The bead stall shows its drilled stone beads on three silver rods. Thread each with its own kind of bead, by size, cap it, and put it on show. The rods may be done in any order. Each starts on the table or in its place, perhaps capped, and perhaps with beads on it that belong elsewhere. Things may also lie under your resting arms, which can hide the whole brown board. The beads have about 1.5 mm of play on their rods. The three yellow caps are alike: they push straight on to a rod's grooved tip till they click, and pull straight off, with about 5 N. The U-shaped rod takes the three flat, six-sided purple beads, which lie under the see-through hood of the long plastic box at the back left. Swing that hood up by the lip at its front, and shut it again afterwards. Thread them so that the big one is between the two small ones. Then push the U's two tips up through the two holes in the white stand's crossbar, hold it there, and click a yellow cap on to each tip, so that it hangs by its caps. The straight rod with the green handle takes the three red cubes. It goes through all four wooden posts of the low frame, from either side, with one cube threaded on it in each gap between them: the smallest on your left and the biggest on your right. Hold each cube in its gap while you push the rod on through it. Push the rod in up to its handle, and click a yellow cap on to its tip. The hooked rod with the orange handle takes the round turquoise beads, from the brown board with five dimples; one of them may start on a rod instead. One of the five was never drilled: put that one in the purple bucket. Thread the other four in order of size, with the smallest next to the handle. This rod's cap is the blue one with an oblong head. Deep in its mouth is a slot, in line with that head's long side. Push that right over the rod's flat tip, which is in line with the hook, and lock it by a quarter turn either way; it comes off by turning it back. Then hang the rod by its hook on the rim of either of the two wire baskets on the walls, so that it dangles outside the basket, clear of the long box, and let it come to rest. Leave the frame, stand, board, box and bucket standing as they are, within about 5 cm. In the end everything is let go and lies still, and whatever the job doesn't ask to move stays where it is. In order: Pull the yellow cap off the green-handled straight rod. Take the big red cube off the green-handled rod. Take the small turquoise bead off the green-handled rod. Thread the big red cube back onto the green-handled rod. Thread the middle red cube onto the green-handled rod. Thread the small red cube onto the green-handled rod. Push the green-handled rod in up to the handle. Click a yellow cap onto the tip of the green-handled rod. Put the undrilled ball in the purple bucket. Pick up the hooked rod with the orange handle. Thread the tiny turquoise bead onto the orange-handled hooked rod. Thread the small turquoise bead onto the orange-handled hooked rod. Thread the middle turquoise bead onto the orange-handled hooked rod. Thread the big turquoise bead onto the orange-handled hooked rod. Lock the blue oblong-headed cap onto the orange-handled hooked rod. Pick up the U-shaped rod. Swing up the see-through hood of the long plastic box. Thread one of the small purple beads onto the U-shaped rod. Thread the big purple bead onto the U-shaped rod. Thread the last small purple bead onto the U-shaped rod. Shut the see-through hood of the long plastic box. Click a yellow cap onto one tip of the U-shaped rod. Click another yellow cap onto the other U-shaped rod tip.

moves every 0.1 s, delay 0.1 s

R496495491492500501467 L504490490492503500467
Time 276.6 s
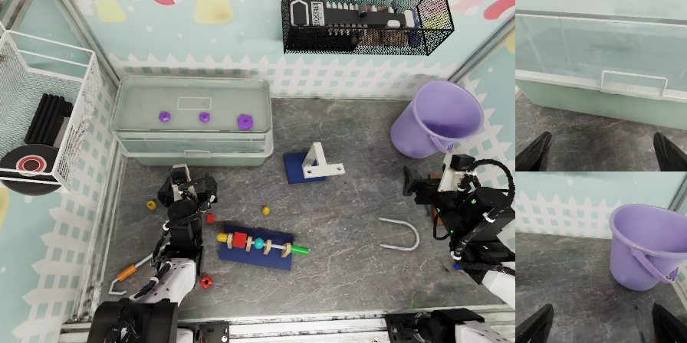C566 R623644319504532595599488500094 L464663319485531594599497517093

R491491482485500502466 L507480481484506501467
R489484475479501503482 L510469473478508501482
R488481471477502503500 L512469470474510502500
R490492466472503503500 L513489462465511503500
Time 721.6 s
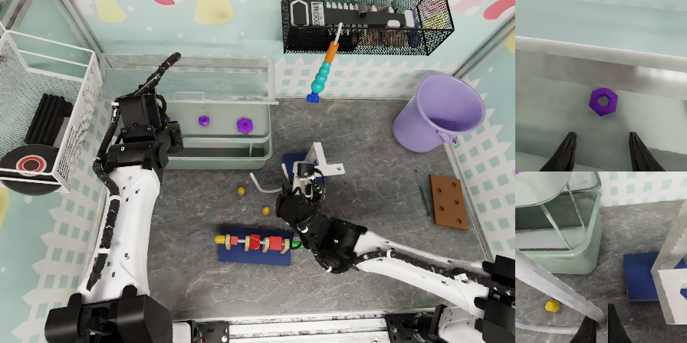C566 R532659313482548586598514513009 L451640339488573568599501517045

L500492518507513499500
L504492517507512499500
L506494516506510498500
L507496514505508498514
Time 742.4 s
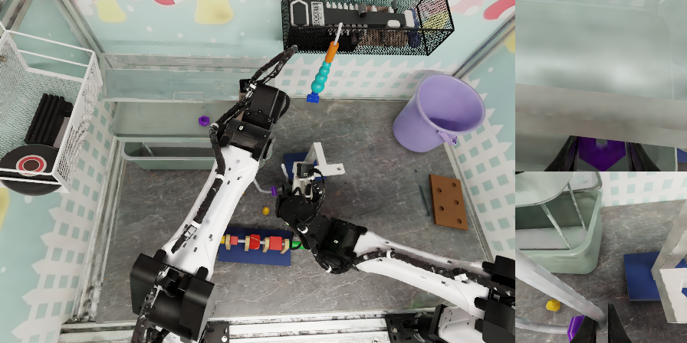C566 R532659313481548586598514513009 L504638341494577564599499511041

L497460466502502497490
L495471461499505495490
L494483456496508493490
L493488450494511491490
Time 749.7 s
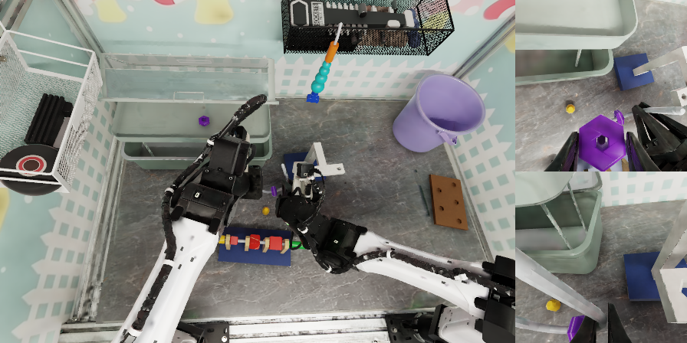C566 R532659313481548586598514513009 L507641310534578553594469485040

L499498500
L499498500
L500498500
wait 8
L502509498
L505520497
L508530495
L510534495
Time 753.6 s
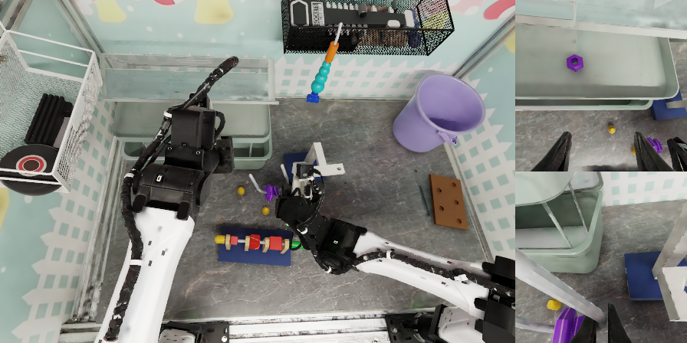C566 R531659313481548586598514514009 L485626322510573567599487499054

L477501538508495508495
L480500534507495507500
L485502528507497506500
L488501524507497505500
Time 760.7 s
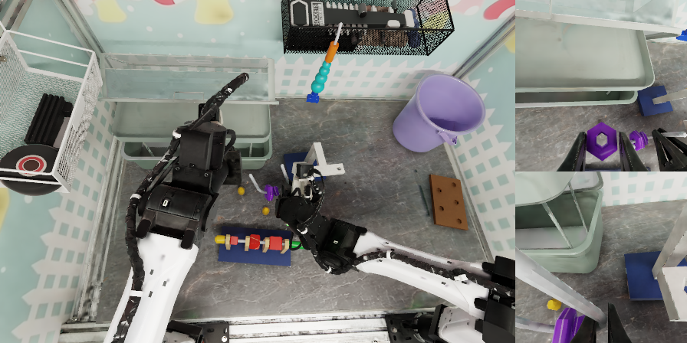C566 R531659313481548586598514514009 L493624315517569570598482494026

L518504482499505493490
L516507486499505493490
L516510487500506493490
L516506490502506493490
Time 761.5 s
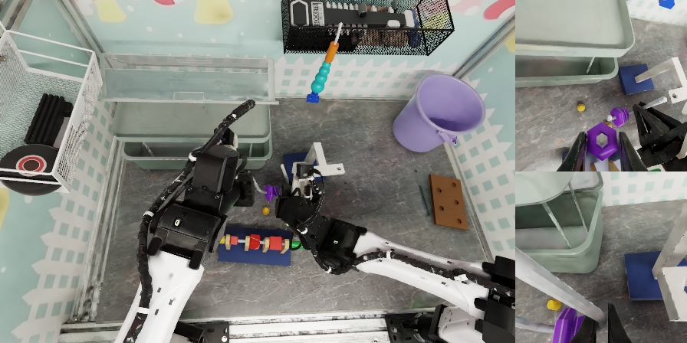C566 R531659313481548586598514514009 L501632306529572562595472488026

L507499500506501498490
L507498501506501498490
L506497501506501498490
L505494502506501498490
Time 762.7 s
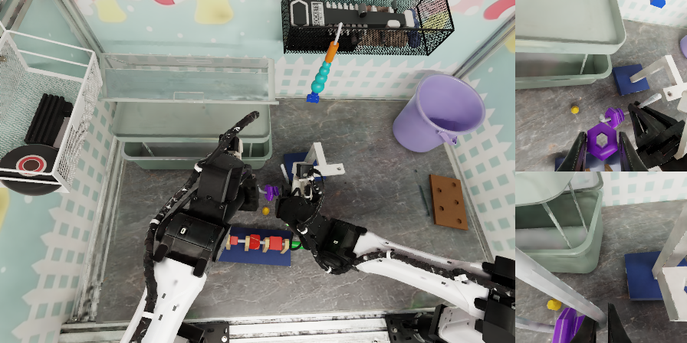C566 R531659313481548586598514514009 L504634306532569565594470485026

hold
hold
L499501501
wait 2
L500504505500500500490
L501506509501499499490
L502507512
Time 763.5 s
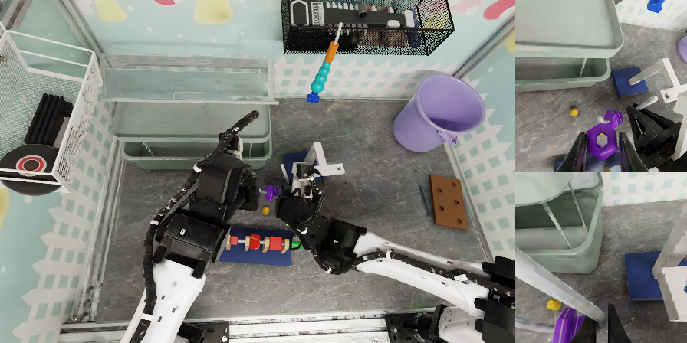C566 R531659313481548586598514514009 L504633306533568566594470484026

L503509512
L502509511500499499490
L502509508
L502510506
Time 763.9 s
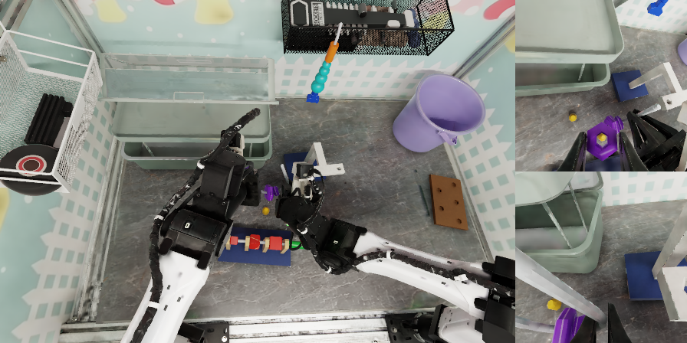C566 R531659313481548586598514514009 L505634309533567567594469484026

L503512504
L503511504500500500490
L502509503
L501506503
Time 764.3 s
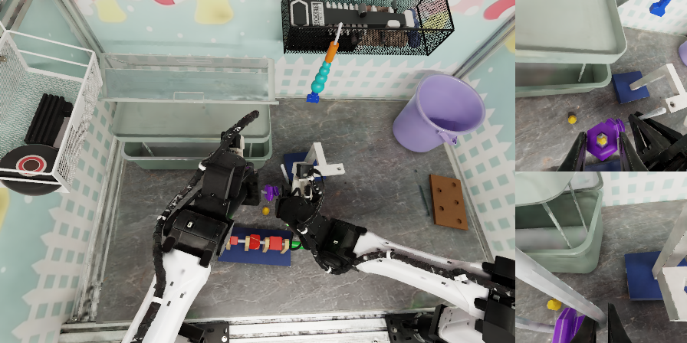C566 R531659313481548586598514514009 L505636310533566568594469485026

L501504502
L501505502
L500505501
L500505501
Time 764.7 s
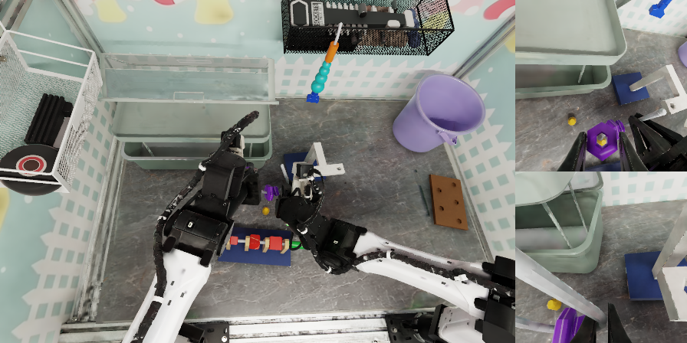C566 R531659313481548586598514514009 L505636310533565568594469485026

L500504500
L500502500
hold
hold
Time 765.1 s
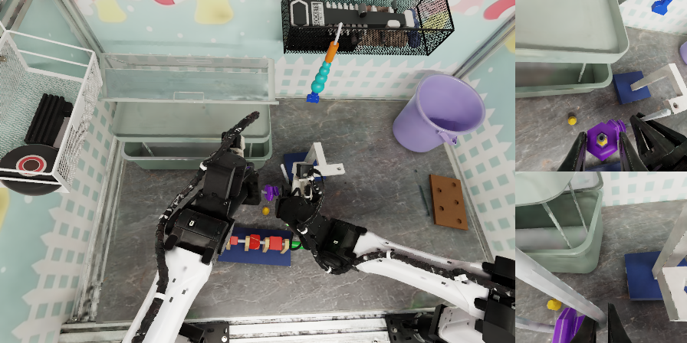C566 R531659313481548586598514514009 L505637310533566568594469485026

hold
L501503500
L502506499
L502507499
L503507499
L504506500
L503505500
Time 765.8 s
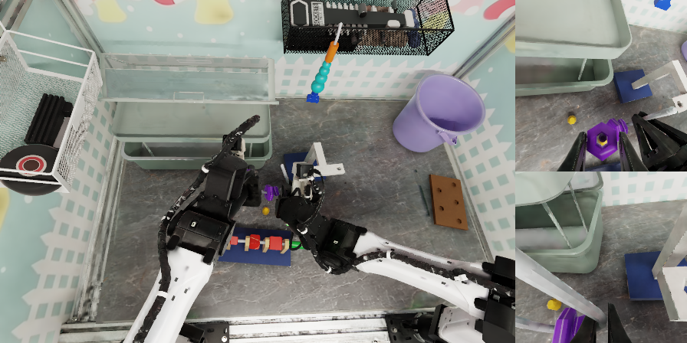C566 R531659313481548586598514514009 L506640310533566567594469485026

L502504500
hold
hold
hold
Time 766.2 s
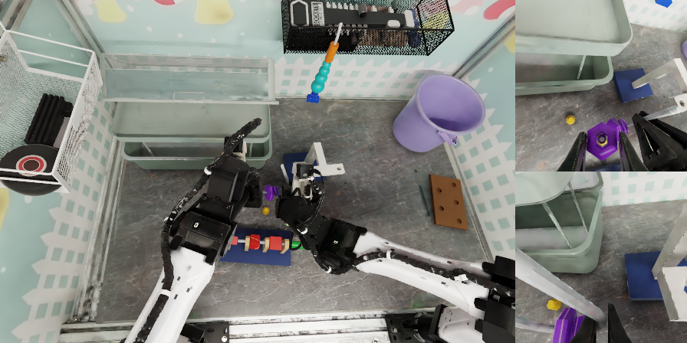C566 R531659313481548586598514514009 L506641310533566567594469485026

hold
hold
L503510499
L506520497
L508529496
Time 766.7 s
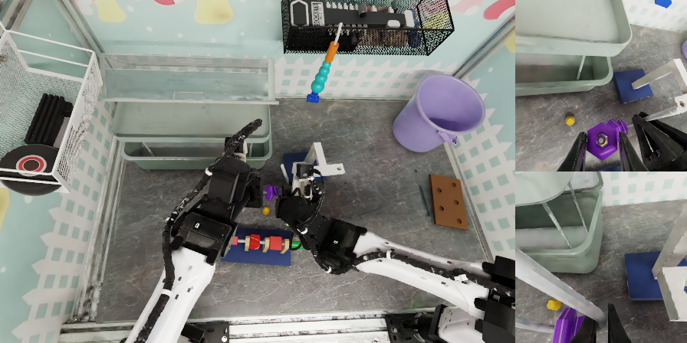C566 R531659313481548586598514514009 L507641310533566568594469485026

L509529497
L506518499
L503507501
L500499503501499499518
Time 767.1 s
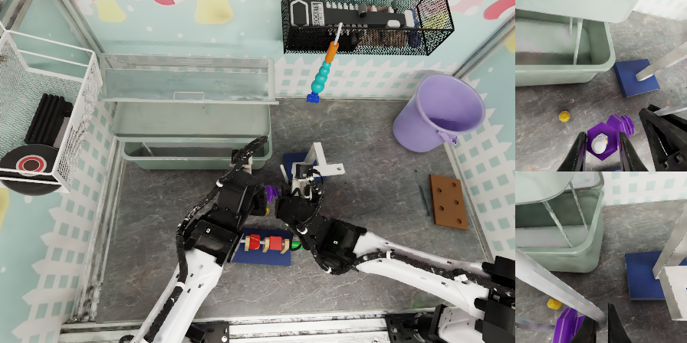C566 R531659312481548585598514514009 L510651308533567566594469484026

L500497503501499499518
L500498501500500499516
L500500500
hold
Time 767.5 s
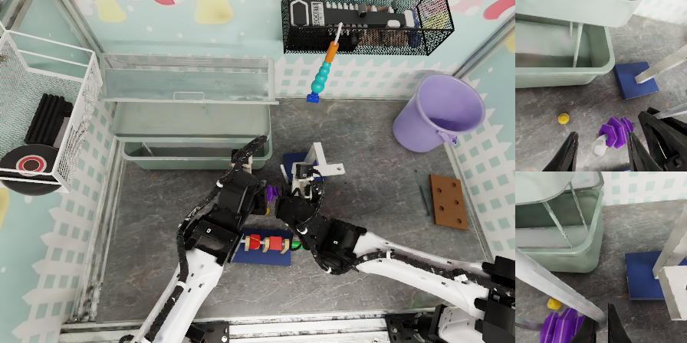C566 R531659312481548585598514514009 L510651309533566568594468485043

hold
L495490489
L489480479
L484473473503499501500
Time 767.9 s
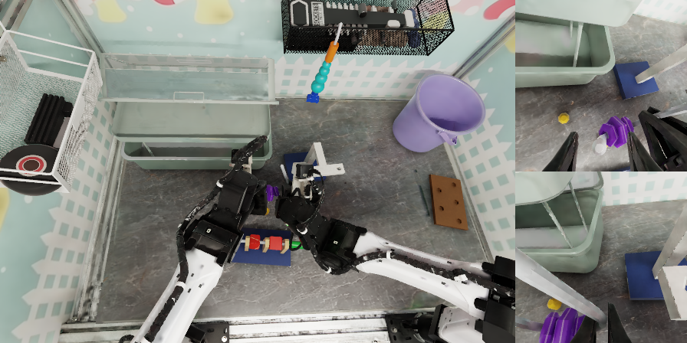C566 R531659312481548585598514514009 L509651308533566567594468485043

L481469471506498502500
L474476487510495505500
L467485501512493509500
L470493508510493509500
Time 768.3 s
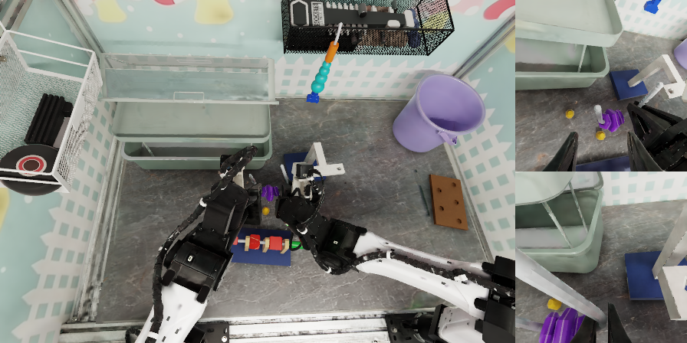C566 R531659312481548585598514514009 L506639302533559573593468484043

L468487518512494509500
L470478524514495507500
L468472530516495507500
L478476524513497506500
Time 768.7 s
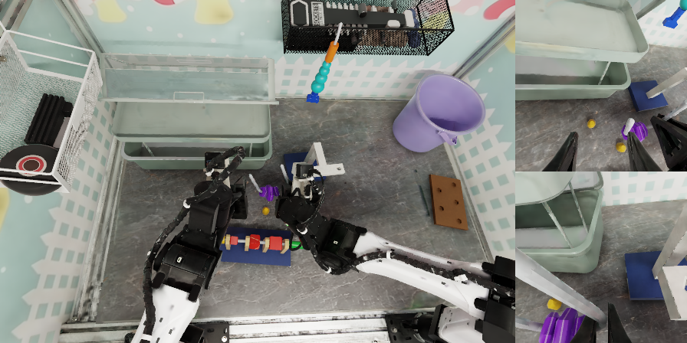C566 R531659312481548585598514514009 L495638307521554581597477490043

L480475526513498505500
L480470529514499505500
L475463535515498505500
L483466528514499504500
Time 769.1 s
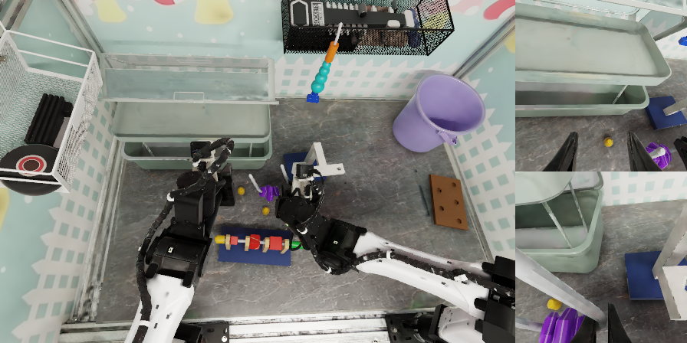C566 R531659312481548585598514514009 L486635314514549586598483494043

L480459534516499505540
L475455540518498506540
L467445550521496508531
L468438552524495509511
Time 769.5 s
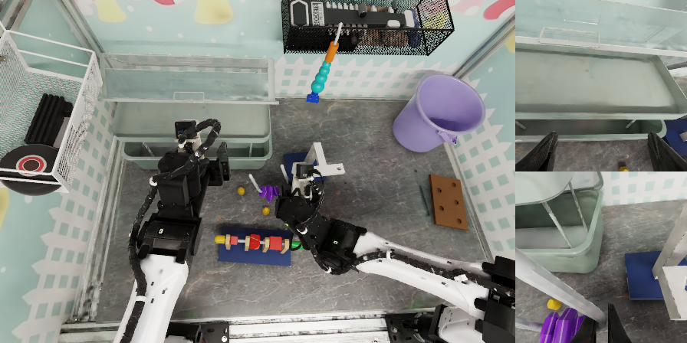C566 R531659312481548585598514514009 L478627325508539592599488497084

L478438545525496509506
L485439539524496509500
L491454524518497507500
L493466513513497505500
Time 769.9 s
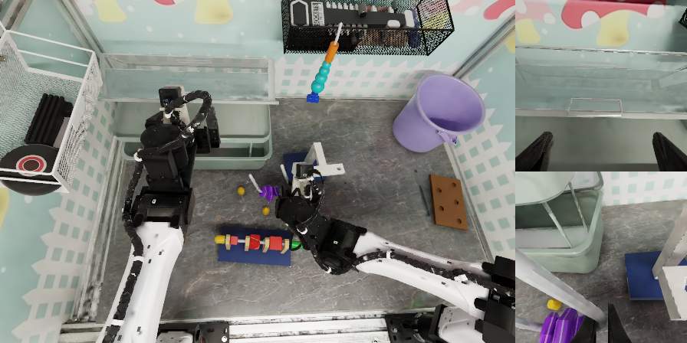C566 R531659312481548586598514514009 L472614339502522598600495499092

L494477504508498504500
L495483502505499503500
L496486501504499502500
L496486501504499502500
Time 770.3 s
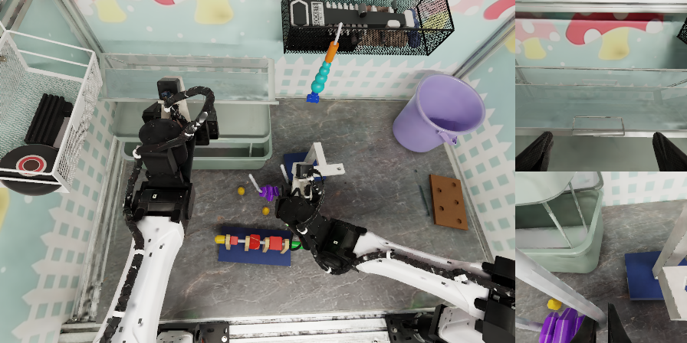C566 R531659312481548586598514514009 L471611341500517599600498500092

L496488501504499501500
L497491501503499501500
L498495500
L500497500
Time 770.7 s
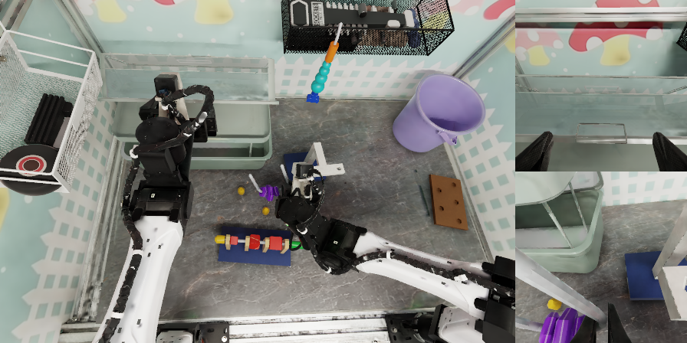C566 R531659312481548586598514514009 L470608341499513599600499501092

hold
hold
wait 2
L500510506
L500516512
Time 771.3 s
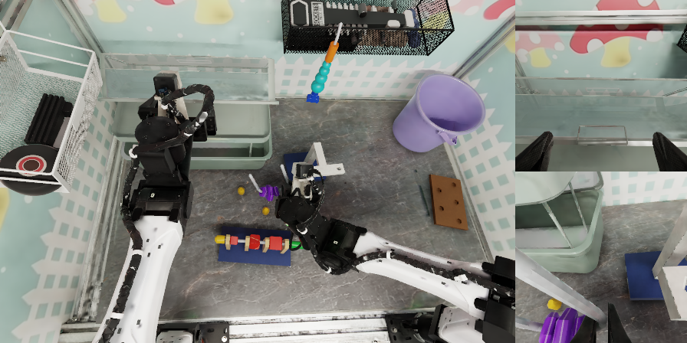C566 R531659312481548586598514514009 L470607341499513599600499502092

L500519514
L500522514
L499518511
L499515510
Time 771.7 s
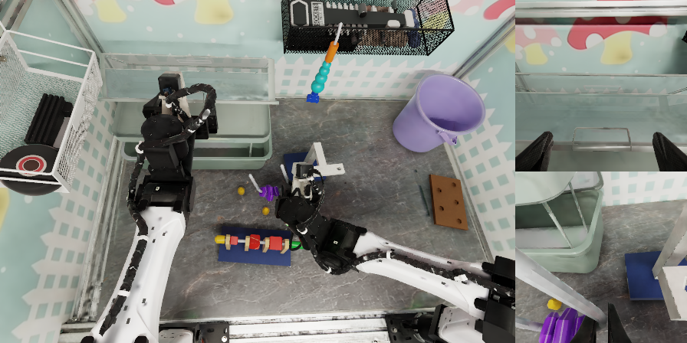C566 R531659312481548586598514514009 L470611345499513599600499502092

L499515508
L500514506
L500514506
L500515506
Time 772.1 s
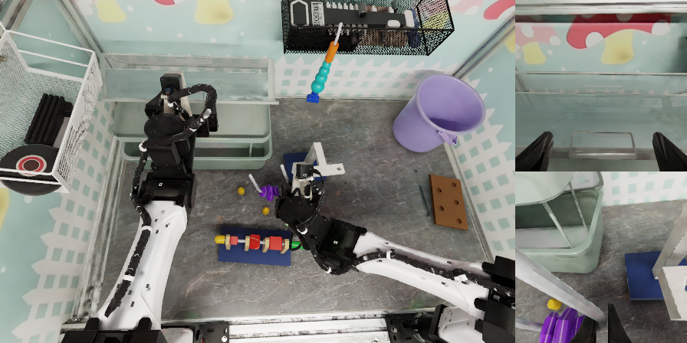C566 R531659312481548586598514514009 L470613348498512599600499502092

L500517506
L499517506
L499514504
L500512502
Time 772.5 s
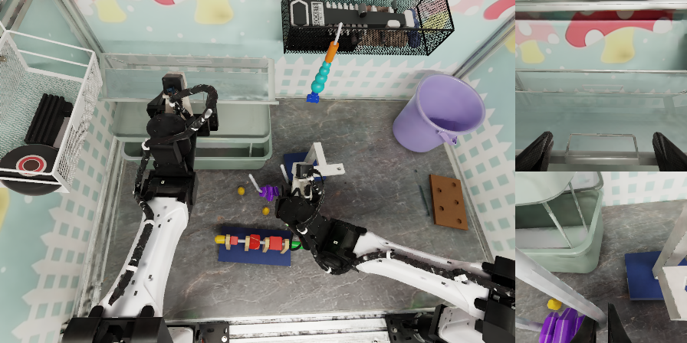C566 R531659312481548586598514514009 L470615350498512599600499502092

L500510501
L501510501
L500511500
L501511500
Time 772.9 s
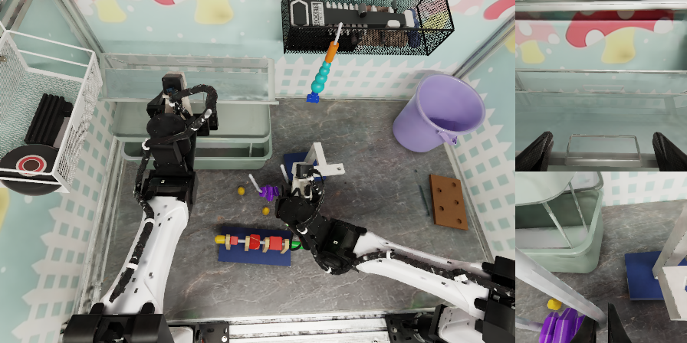C566 R531659312481548586598514514009 L470615350498511599600499502092

L500511500497501500495
L500510500497501500495
L500509499498501500494
L501508499498501500494
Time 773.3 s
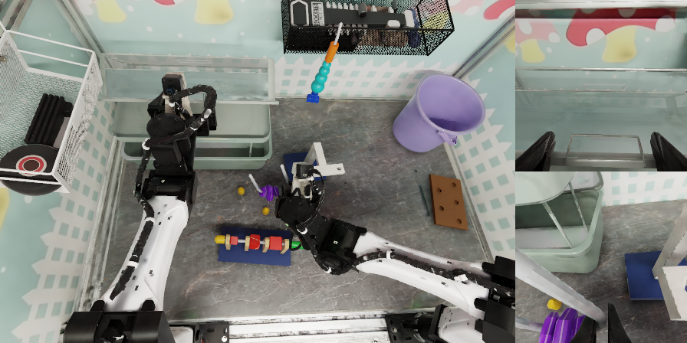C566 R531659312481548586598514514009 L469616350498512599600499502087

L502505499499501500494
L502501500500500500494
L501501500499500500494
L501501500499500500494
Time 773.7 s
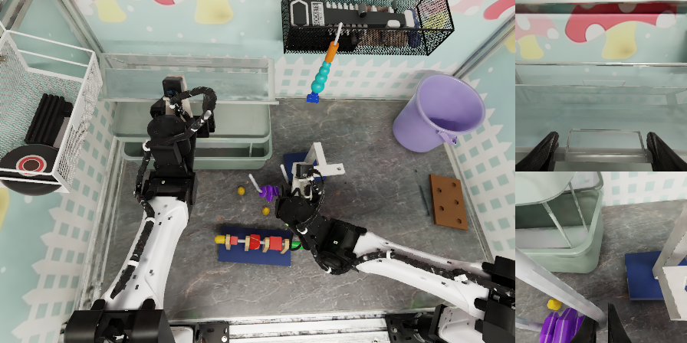C566 R531659312481548586598514514009 L469618350498513599600499502079

L501501500499500500494
L501501500499500500494
L501501500500500500494
L501501500500500500494
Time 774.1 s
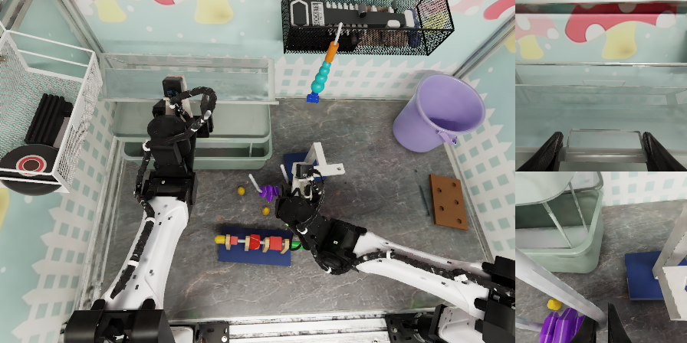C566 R531659312481548586598514514009 L469618350498513599600499502071

L501501500500500500494
L500501500499500500494
L500501500499500500494
L499501500499500500494
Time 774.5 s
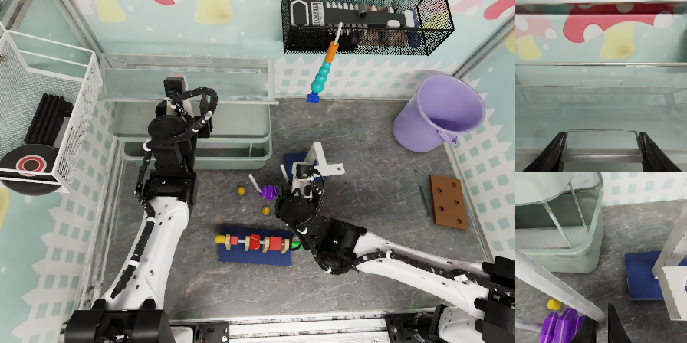C566 R531659312481548586598514514009 L470618350499513599600499501064

L499501500499500500495
L499501500499500500495
L499501500499500500507
hold
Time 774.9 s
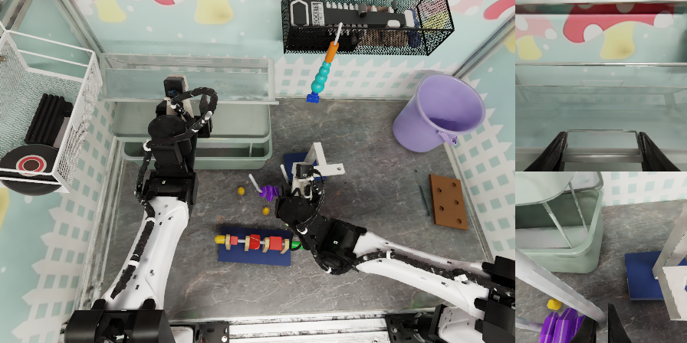C566 R531659312481548586598514514009 L470618350499513599600499501063

hold
hold
hold
hold
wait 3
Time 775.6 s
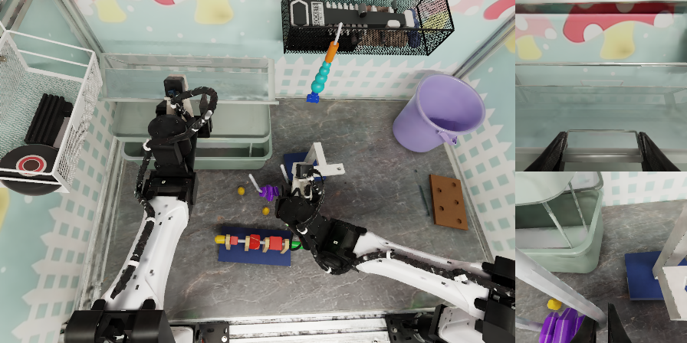C566 R531659312481548586598514514009 L470618350499513599600499501063

hold
L499506499501499500500
L499512498
L499522487507499500500
L500531477511500500500
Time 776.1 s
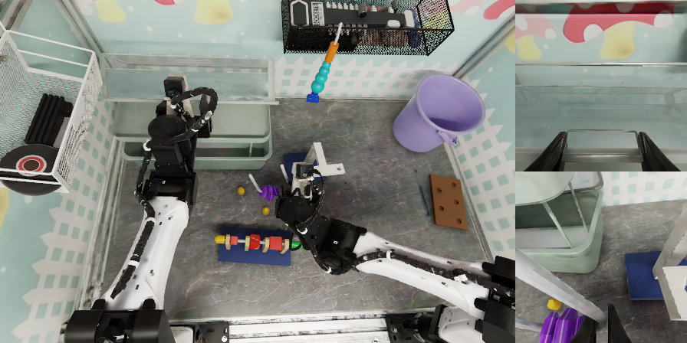C566 R531659312481548586598514514009 L470618350499512599600499501063

L500540470508500500500
L500543468
L500536476
L500539477493500499500
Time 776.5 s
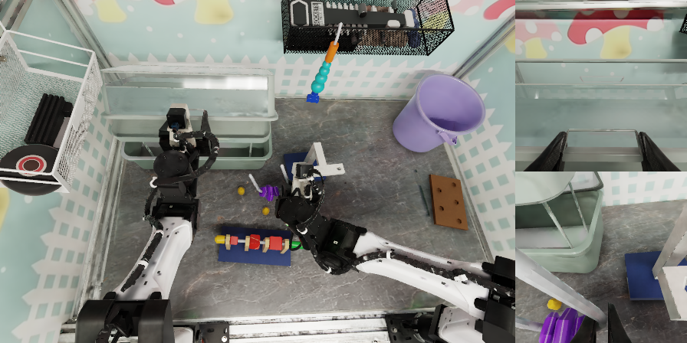C566 R531659312481548586598514514009 L470625342499500600600500501063

L500543476489500499500
L500540478488500499500
L501546479487500499500
L501546481486500499500
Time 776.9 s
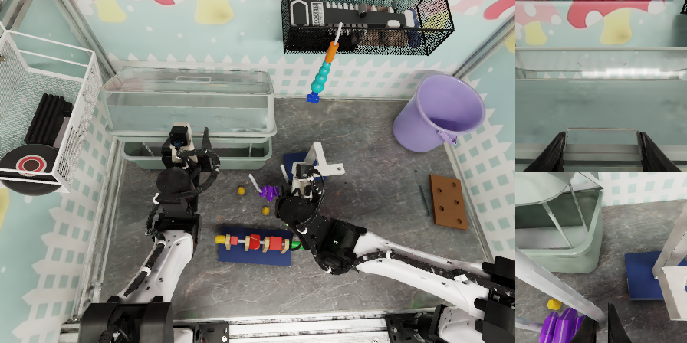C566 R531659312481548586598514514009 L470633336499505600600500501063

L501546482487500499500
L501545484487500499500
L501542487488500499500
L501539489489500499500
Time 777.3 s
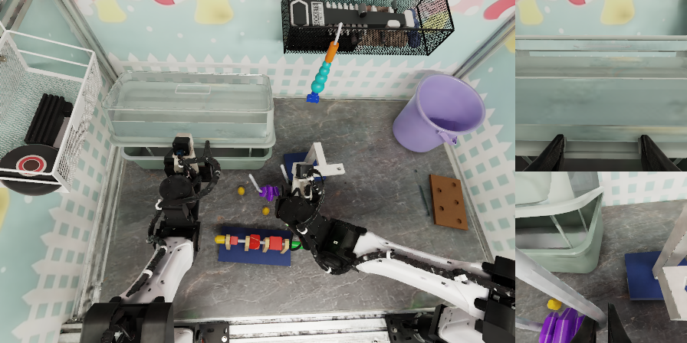C566 R531659312481548586598514514009 L470642333499513599600500501063

L501537490490500499500
L501536491490500499500
L501534492491500499500
L501532493492500499500
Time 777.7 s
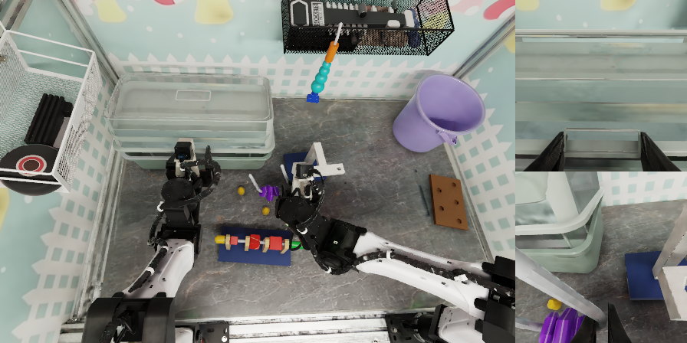C566 R531659312481548586598514514009 L470646331499517599600500501063

L501530493492500500500
L501527493493500500500
L501525493494500499500
L501521494495500499500
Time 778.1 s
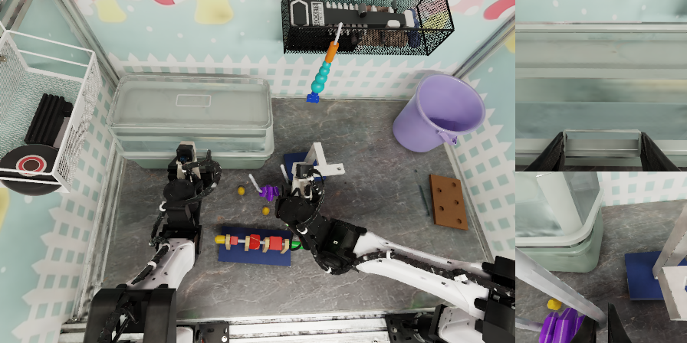C566 R531659312481548586598514514009 L470652331499522598600500501063

L501515494497500499500
L501510495
L501509495
L501509495
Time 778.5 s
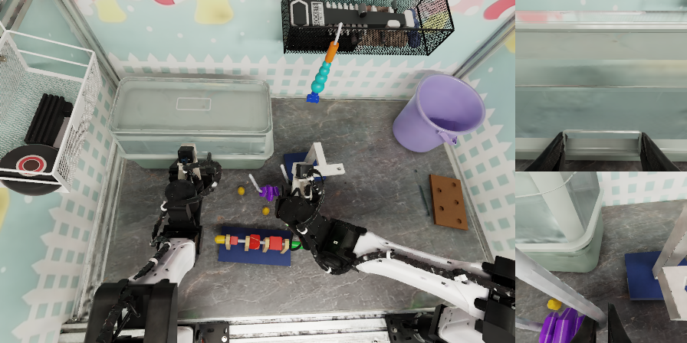C566 R531659312481548586598514514009 L470655331499524597600500501063

L501508495
L501508495
L501507496
L501506497
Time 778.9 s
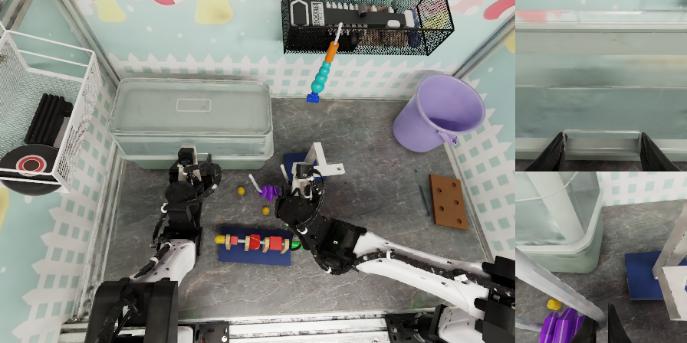C566 R531659312481548586598514514009 L470655330499524597600500501063

L501505498
L501504499
L501503499
L501503499
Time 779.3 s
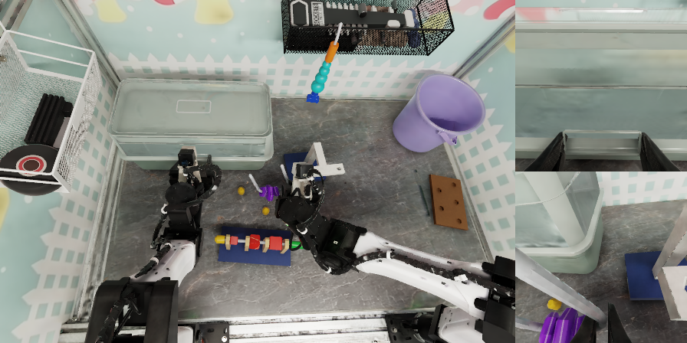C566 R531659312481548586598514514009 L470656329499524597600499501063

L501503499
L501503499
L501503499
hold
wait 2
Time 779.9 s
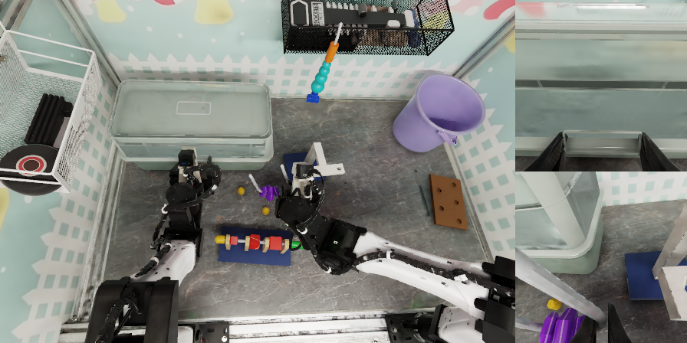C566 R531659312481548586598514514009 L470657329499525597600499501063

L500499501500499500530
L500499501500499500530
L499499501500499501517
L497499501
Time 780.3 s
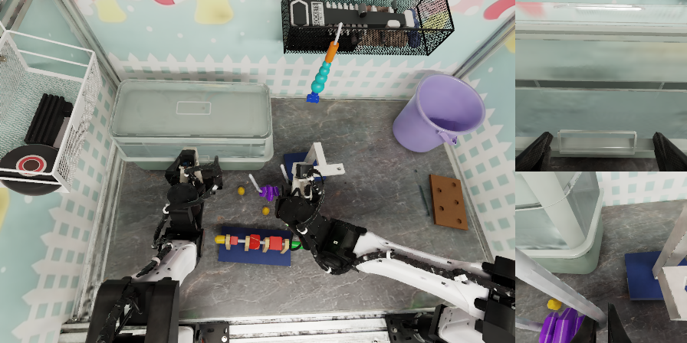C566 R531659312481548586598514514009 L471657329500525597600498501092

L497499501
L497499501
L497499501
L497499501
L498499501
L498498501
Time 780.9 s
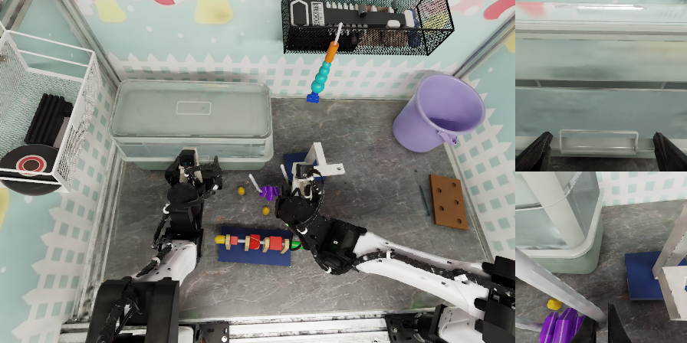C566 R531659312481548586598514514009 L471657329499525597600499501092

L499498501
L499498501
L499498501
L499498501
